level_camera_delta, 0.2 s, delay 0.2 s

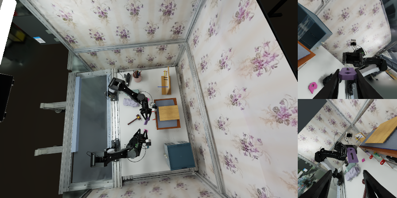R -55 1017 10, 27 -8 96, 65 75 -12, 67. L -19 1019 110, 13 -13 -98, -63 -78 1, 33. Camera 1279, 0 96 27, 100 0 0

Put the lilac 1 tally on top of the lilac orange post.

R500500500500500500501 L492487484491508497488
